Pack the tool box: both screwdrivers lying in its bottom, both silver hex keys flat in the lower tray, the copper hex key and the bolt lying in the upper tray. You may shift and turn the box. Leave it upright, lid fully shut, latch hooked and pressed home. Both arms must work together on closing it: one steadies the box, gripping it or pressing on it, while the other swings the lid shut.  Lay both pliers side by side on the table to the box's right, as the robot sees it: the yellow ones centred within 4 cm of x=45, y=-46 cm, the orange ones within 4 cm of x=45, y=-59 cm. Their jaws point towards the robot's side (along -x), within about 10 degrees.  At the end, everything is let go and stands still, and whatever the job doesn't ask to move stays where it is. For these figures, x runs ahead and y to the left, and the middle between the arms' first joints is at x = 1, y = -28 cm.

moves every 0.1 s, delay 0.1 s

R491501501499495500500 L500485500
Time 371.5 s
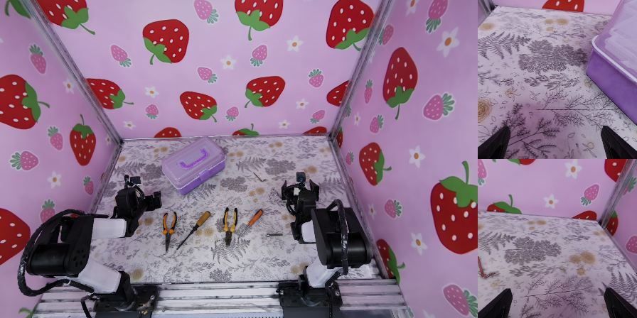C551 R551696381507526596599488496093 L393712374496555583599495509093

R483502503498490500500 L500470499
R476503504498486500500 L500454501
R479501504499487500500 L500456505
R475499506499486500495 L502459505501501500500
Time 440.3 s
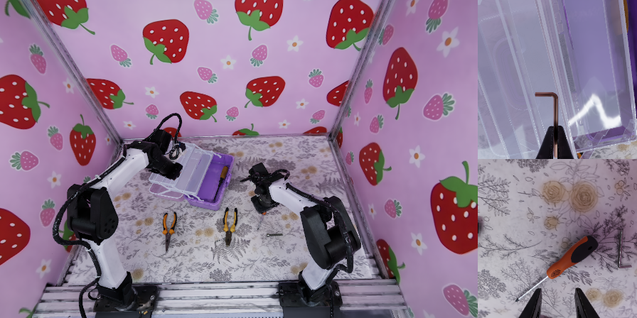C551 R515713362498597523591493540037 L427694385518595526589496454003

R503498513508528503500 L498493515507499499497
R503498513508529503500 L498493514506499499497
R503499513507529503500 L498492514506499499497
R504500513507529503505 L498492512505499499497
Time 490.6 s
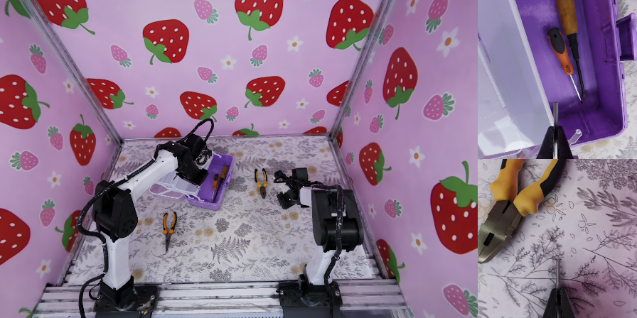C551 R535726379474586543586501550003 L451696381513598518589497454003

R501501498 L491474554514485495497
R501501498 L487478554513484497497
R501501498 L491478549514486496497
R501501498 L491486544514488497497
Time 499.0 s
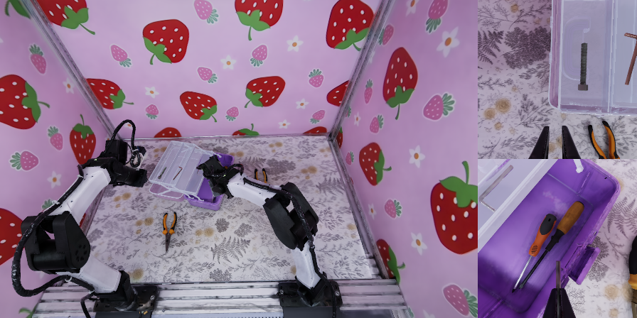C551 R469702385487582556593491535003 L393688374510590543598499479015

R449471513509503514497 L479488488510504497500
R448471512508503514497 L479487488511505498500
R454470514508502514497 L486488490510505498500
R450471512508502514497 L481488489510505498500
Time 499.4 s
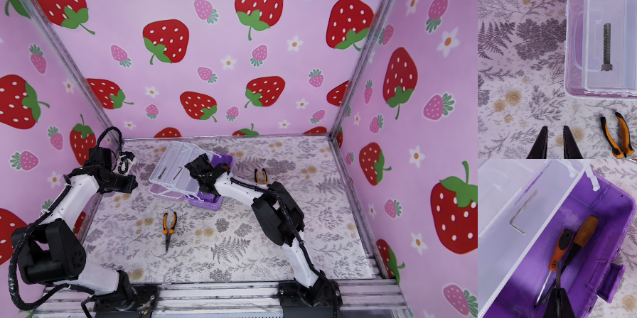C551 R459701387487580559594491533003 L384689369511589545598498480015

R449471511508503514497 L479488488511506498500
R454471512508503514497 L486489490510506498500
R455477509507502514497 L484488489510505498507
R453479508507500515497 L489487492511506498507
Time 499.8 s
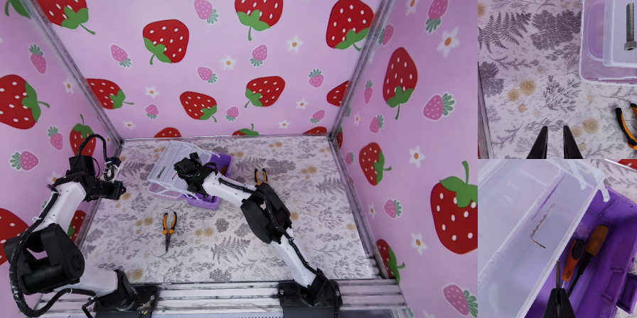C551 R453702388492579561595488528003 L375689365511587548598498480018

R449480509507500517497 L489489491510506498500
R451479507507498518497 L492489493509505499500
R457481504506497518497 L501488498509505499500
R462482504505497518497 L507487501508505499500
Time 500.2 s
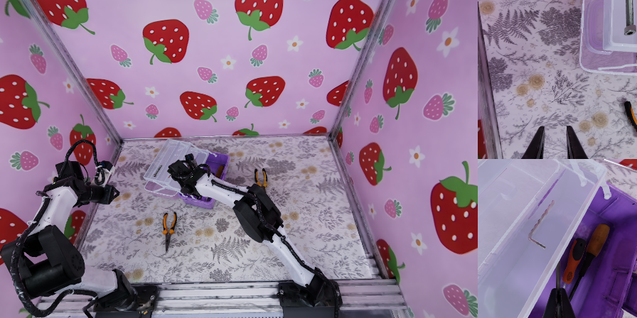C551 R449704389494578563596486526003 L371690362513586550598498478022

R463482506505497518497 L508487502508504499500
R463484506505497518497 L507487502507504499500
R462484506506496518497 L507487502507503499500
R462482506506496519497 L506487502507503499500
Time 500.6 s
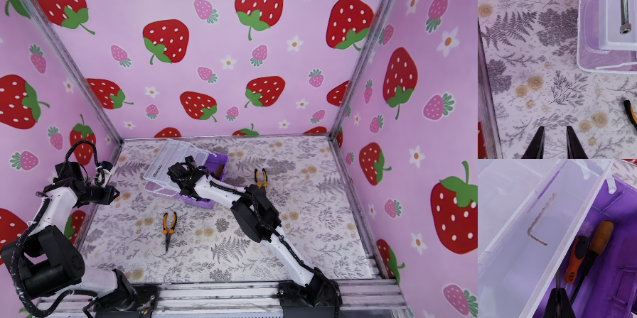C551 R449708389495578563596486525003 L371689362514585551597498477022

R462482506506496519497 L505489502506502499500
R462484505506496519497 L503493502504501499500
R463483505505496519497 L502498501
R464482504505496518497
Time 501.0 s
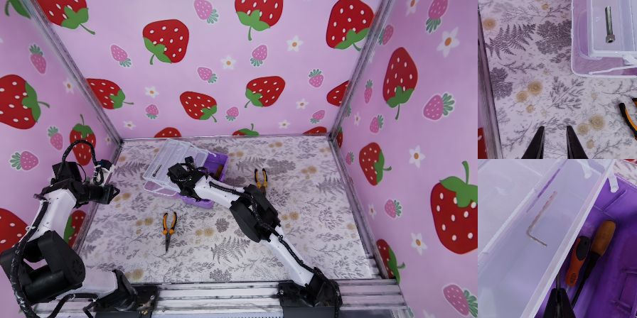C551 R447708390494577564596487525003 L372686363516582555597498475022

R467480503505496517497
R467480503504496517497
R467480503504496517497
R467480503504496517497
R468481503504496516497
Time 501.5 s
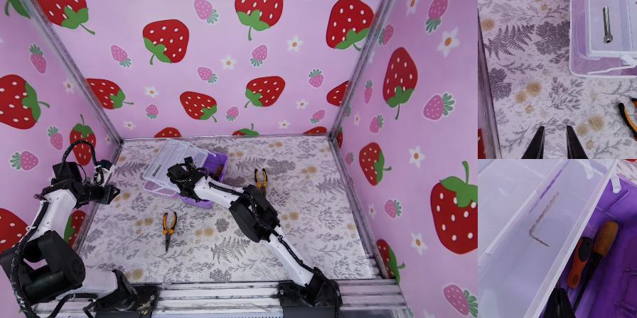C551 R446708390493577564596489525003 L373686363516582555597498475022

R472481504505496515497
R477481505505497512497
R484482508506499510497
R491482510506501507497
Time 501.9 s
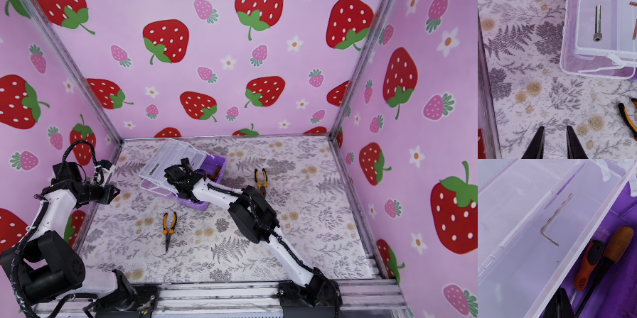C551 R440708388483577561595497530003 L373686363516582555597498475022

R495483512506502506497
R498483512506503504497
R500485511506503503497
R501486510505503502497
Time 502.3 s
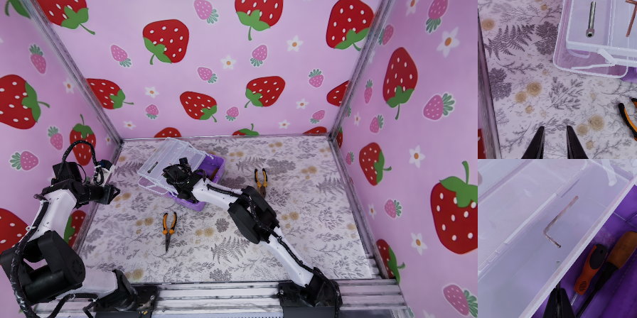C551 R438708388480576562595500530003 L373686363516582555597498475022

R502488509504503502497
R503489507503502501497
R503490505503502500497
R502491504503502500497
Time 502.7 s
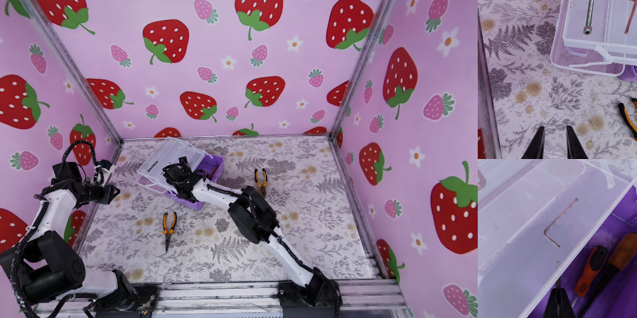C551 R438707389480574564596500529003 L373686363516582555597498475022

R502491503
R501492502
R499493501
R499493501
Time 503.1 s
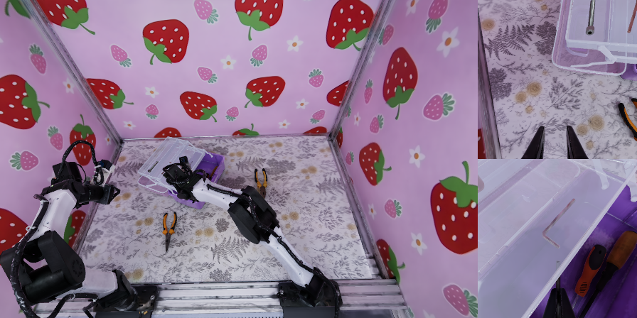C551 R439706390482573565596499528003 L373686363516582555597498475022

R499494501
R499494501
R499494500
R499495500
R499496500
R499496500
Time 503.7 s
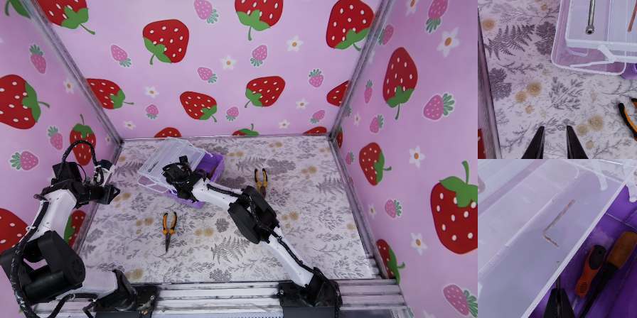C551 R439706390482573566596499528003 L373686363516582555597498475022

R499496500
R500497499
R500498499
hold
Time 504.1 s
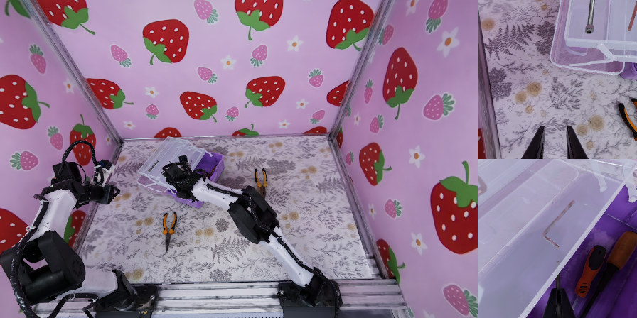C551 R438705390481573566596500528003 L372686363516582555597498475022

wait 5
R502501498
R503503498
R505506497
R506511496
R506515497
